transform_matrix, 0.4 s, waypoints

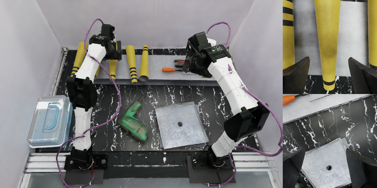R 363 -219 246, 54 -19 -82, -32 -95 0, 72. L 536 206 151, 57 2 -82, 3 -100 0, 69. Camera -174 33 940, 51 1 -86, 0 -100 -1
right matrix: 0.778 -0.324 0.538 0.363 -0.266 -0.946 -0.185 -0.219 0.569 0.001 -0.822 0.246; gripper: 0.072
left matrix: 0.820 0.034 0.572 0.536 0.028 -0.999 0.019 0.206 0.572 0.000 -0.820 0.151; gripper: 0.069

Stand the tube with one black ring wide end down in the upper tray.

left matrix: 0.770 0.042 0.636 0.555 0.031 -0.999 0.029 0.208 0.637 -0.002 -0.771 0.117; gripper: 0.067
